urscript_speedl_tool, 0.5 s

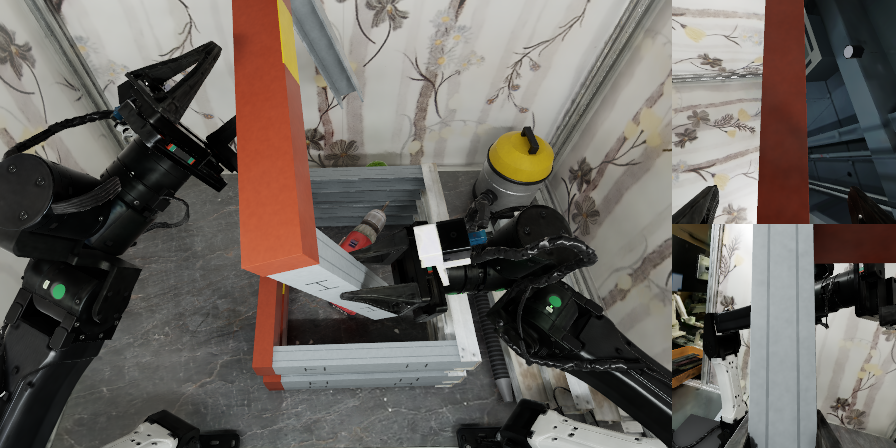R 13 391 203, -98 -15 -16, -13 -22 97, 34. L -99 241 329, 68 -41 60, -33 -91 -24, 84. Camera 876, -1 82 57, 100 1 0

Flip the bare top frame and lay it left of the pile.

speedl(in_tool([0.000, 0.000, 0.000, 0.00, 0.00, 0.00]), a=5) # right
rq_move(255) # right
speedl(in_tool([0.006, -0.012, 0.069, 0.02, 0.02, 0.00]), a=5) # left
rq_move(28) # left
